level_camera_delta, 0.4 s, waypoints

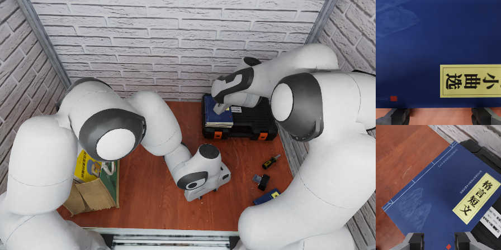R 202 709 692, -15 98 15, 71 0 70, 29. L 107 876 342, 7 99 -12, 89 -1 46, 62. Camera 891, 2 78 63, 100 -3 0

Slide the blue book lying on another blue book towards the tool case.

R500500500500500500501 L497497502498500499502
